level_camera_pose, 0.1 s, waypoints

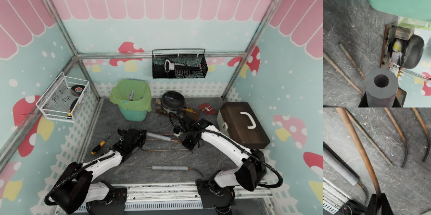R 170 768 333, -6 100 6, 62 -1 78, 5. L -95 785 426, 39 50 77, 12 -86 50, 19. Camera 908, 1 77 63, 100 -2 0
R542692333494600506562499578005 L476696356539550577512414550019

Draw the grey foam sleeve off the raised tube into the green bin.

R561692327494600504560500580000 L456697360541551576514415550006
